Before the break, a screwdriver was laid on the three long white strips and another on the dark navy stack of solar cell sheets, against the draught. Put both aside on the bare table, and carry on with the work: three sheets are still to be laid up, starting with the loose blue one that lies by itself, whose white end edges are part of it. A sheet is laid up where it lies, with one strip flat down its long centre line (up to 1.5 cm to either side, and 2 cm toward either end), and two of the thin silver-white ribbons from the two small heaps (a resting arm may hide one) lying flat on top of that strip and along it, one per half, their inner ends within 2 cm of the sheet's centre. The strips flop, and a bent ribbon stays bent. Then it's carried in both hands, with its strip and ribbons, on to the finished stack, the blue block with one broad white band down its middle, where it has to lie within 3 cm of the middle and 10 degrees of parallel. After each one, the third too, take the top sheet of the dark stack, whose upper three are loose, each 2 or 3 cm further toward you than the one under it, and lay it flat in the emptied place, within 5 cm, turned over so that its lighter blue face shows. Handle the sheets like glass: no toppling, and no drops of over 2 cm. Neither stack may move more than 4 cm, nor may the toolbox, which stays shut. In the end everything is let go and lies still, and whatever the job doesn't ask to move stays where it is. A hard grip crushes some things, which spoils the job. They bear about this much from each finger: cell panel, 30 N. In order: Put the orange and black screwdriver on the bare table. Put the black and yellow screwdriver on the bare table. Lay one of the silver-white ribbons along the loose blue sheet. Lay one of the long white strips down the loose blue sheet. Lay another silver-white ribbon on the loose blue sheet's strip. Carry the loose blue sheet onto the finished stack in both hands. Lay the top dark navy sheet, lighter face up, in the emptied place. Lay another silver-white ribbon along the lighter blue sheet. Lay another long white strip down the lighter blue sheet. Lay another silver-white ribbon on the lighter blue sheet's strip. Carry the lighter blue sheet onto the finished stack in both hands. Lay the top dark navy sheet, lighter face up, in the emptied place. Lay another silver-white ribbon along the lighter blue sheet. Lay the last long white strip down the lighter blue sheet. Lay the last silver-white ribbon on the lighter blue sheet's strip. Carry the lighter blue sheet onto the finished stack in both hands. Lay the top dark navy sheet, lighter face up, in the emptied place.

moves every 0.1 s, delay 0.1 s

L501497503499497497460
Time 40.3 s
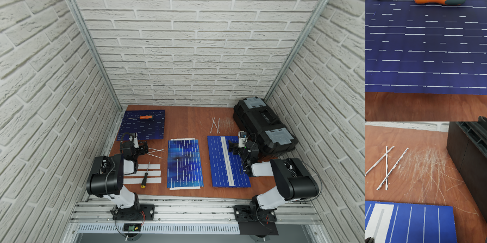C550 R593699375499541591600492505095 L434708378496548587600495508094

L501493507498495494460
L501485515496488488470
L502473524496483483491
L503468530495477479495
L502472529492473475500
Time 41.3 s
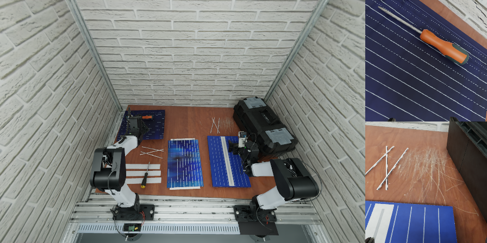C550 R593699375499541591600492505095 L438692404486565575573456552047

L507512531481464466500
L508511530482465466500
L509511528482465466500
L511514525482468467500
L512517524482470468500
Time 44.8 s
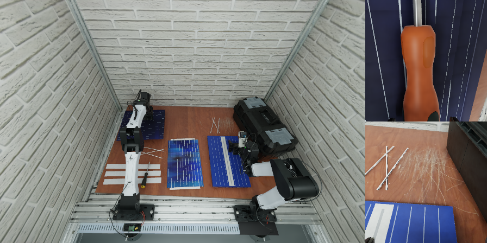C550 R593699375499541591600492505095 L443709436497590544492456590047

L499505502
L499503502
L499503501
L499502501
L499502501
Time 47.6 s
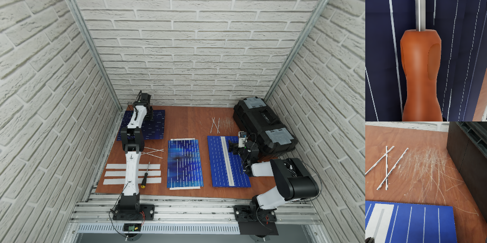C550 R593699375499541591600492505095 L443711437497589545492455589028

L500498495
L500497495
L500493493
L500487491
L501478487
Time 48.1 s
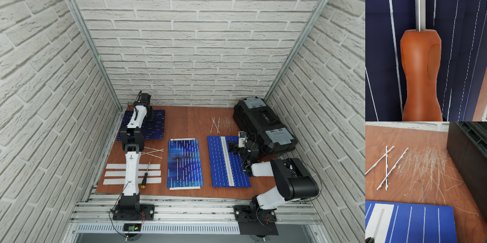C550 R593699375499541591600492505095 L443711437497589545492455589028

L501469484
L510462483501501500500
L518456484503503500500
L538454487506508500500
L556454489508511500500
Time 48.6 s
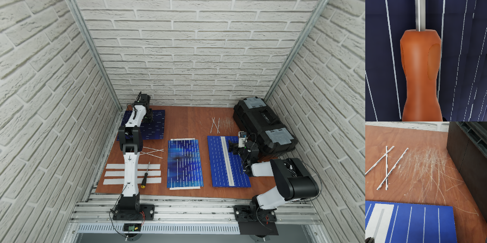C550 R593699375499541591600492505095 L445708427498593537493463593028

L576461488509516499500
L586467490510518499500
L587471490510518499500
L585471492510518498500
L583470492510518497500
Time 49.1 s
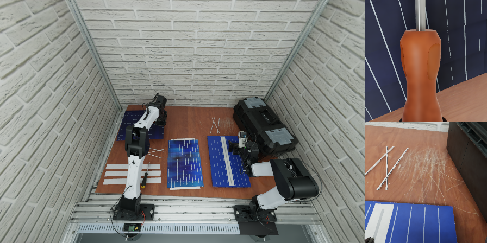C550 R593699375499541591600492505095 L477706417506593535515464592028

L583469491510518497500
L579471493510516497500
L576473495510515496500
L564483500508510496500
L552500502505507498500
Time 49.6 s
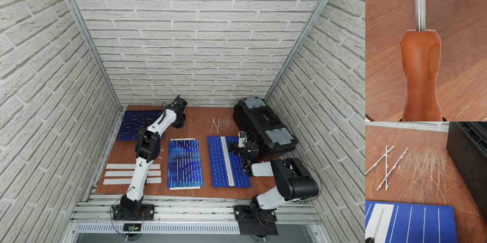C550 R593699375499541591600492505095 L508700411517591539533458584028

L537516506503503499500
L527522509
L518521516503498499500
L516516523506498497500
L514511525507498497500
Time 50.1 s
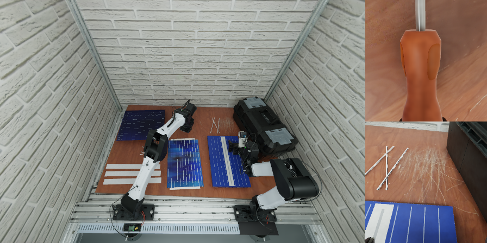C550 R593699375499541591600492505095 L517713410517593534538462585028

L512509523507498497500
L512504521508499497500
L511500518508499497500
L510495516508499497500
L509497514506499498500
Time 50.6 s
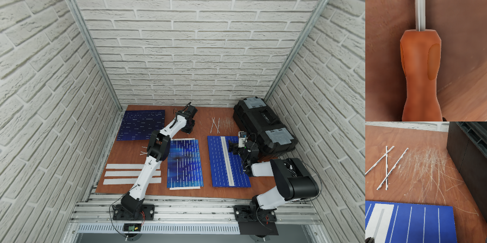C550 R593699375499541591600492505095 L519719413517592536537460584028

L508498512505499498500
L507497511505499498500
L506496509505499499500
L506496509505499499500
L506496509505499499500
L506496509504499499500
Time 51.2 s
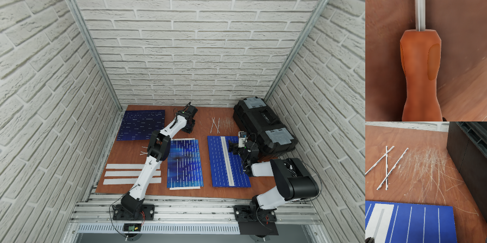C550 R593699375499541591600492505095 L519719415518591537537459584028

L505496508504499499500
L503496507503499499500
L501496504
L501497502
L501497502
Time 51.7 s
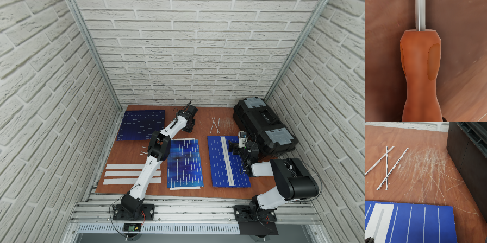C550 R593699375499541591600492505095 L520719417518590539536457583028

L502497501
L501497501
L501498500
hold
hold
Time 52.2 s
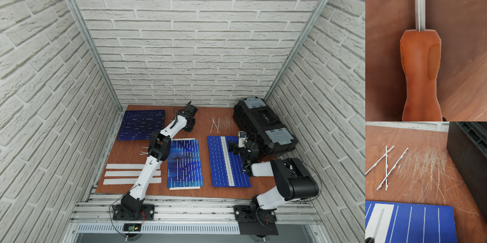C550 R593699375499541591600492505095 L520718417518590540535456583028

L501499500500500500521
L501499499500500500521
L500499499500500500513
L500502498
L499502497
